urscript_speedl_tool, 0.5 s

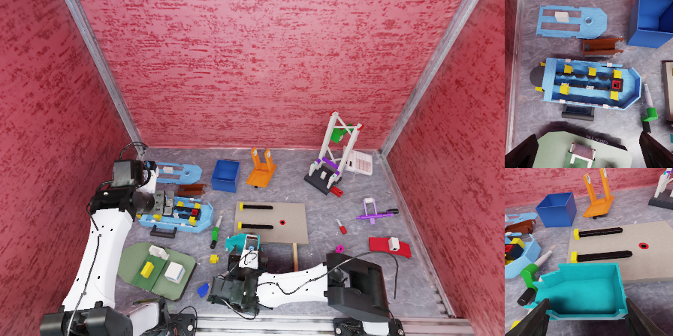R -10 793 326, 1 40 92, 99 11 -6, 70. L -289 669 426, 1 85 53, 100 0 -1, 97. Camera 898, 0 76 65, 100 -1 0

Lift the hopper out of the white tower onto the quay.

speedl(in_tool([-0.029, 0.001, 0.012, 0.00, -0.01, 0.00]), a=5) # right
rq_move(178) # right
speedl(in_tool([0.000, 0.000, 0.000, 0.00, 0.00, 0.00]), a=5) # left
rq_move(0) # left
